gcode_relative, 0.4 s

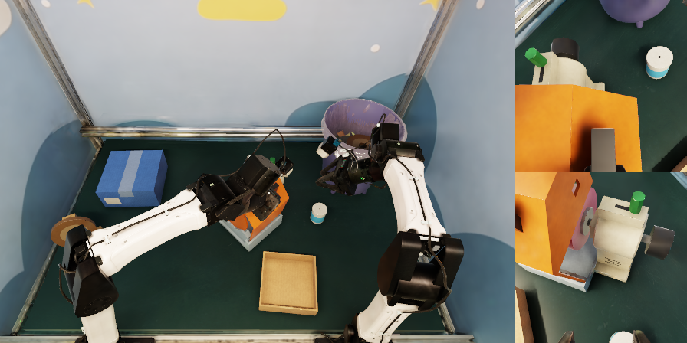R 378 -236 250, 33 69 -65, 90 -44 0, 34. L 324 -84 255, 62 -39 -68, -69 -69 -23, 12. Camera -133 -43 882, 64 -2 -76, 0 -100 2

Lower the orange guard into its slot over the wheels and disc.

T1 G91 G1 X0.0 Y0.0 Z0.0 A0.0 B0.0 C0.0 S33.8
T2 G91 G1 X13.4 Y17.1 Z-1.2 A-3.9 B4.3 C0.1 S0.0
